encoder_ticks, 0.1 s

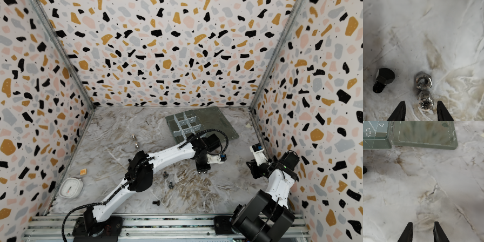R joints -45 66 38 -38 -40 -56, 246 -397 123, 68 24 -69, 33 -94 0, 25. L joints -61 146 137 -67 4 25, 257 -179 61, 5 -24 -97, -100 -8 -3, 36. Camera -131 -47 883, 65 -2 -76, -1 -100 1
1535,2797,2482,1614,1589,1413,25,1359,3709,3602,1286,2099,2329,36

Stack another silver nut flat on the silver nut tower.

1535,2797,2482,1614,1589,1413,25,1362,3723,3637,1261,2118,2333,36
